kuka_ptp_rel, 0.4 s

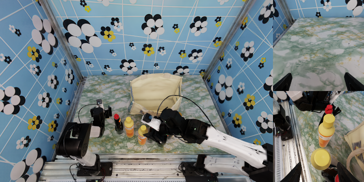R joints 62 66 62 -37 -7 -6, 148 6 246, 24 71 -66, 94 -33 -1, 62. L joints -5 90 20 46 -13 -2, 380 314 75, 90 16 -41, 15 -99 -6, 92. Camera -112 63 898, 62 0 -79, 0 -100 0

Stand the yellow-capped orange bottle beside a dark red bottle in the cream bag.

R: PTP_REL {A1 0.41, A2 4.07, A3 -1.19, A4 3.50, A5 0.17, A6 0.26}
R: GRIP(61.7)
